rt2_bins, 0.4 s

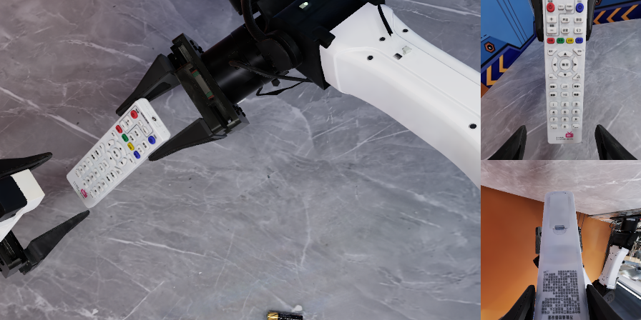R 393 17 199, -18 93 -31, -94 -26 -22, 48. L 381 127 143, 33 -88 -34, -94 -26 -22, 71. Camera 150 -3 768, 30 -10 -95, -32 -95 0

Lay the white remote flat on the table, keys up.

0 128 127 128 128 130 128 244 128 128 128 128 128 128 58
